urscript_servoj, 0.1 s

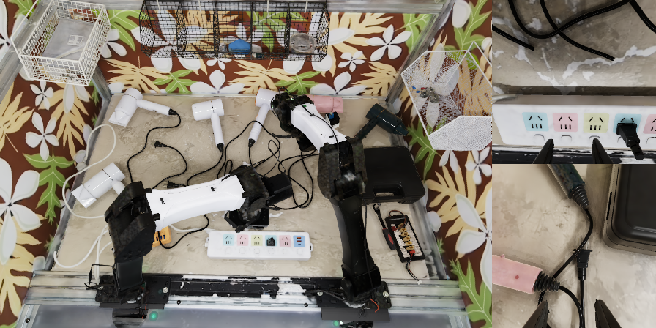R joints 20 138 121 -74 38 96, 470 -239 70, 18 -59 -79, -97 -26 -3, 41. L joints -64 109 89 -70 -3 -64, 167 -11 98, 3 4 -100, -1 -100 -4, 35. Camera -119 -17 898, 52 2 -86, 2 -100 -1
servoj([0.3496, 2.4101, 2.1076, -1.2859, 0.6714, 1.6760]) # right
rq_move(145) # right
servoj([-1.1239, 1.9040, 1.5466, -1.2232, -0.0506, -1.1224]) # left
rq_move(161) # left

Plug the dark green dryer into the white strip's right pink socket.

servoj([0.3597, 2.4262, 2.0813, -1.3084, 0.6958, 1.6925]) # right
rq_move(142) # right
servoj([-1.1110, 1.8423, 1.5173, -1.2091, -0.0477, -1.1018]) # left
rq_move(159) # left
